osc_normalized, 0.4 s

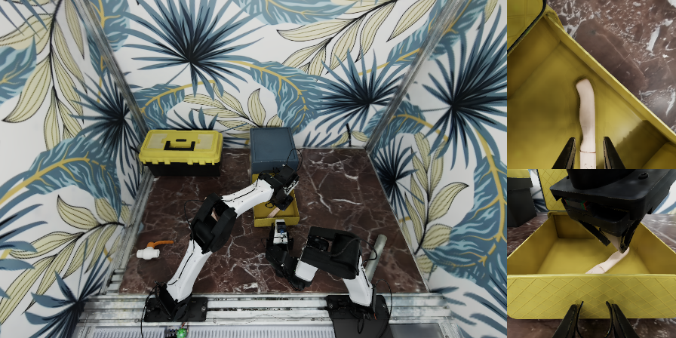R 280 -50 40, 98 4 -20, 4 -100 1, 31. L 384 -79 55, 28 -28 -92, -70 -72 0, 26. Camera -105 59 902, 62 -2 -78, -1 -100 1

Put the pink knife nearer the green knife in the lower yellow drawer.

[0.000, 0.000, 0.000, 0.000, 0.000, 0.000, 0.49, -0.109, 0.109, 0.315, 0.002, 0.008, -0.005, 0.43]
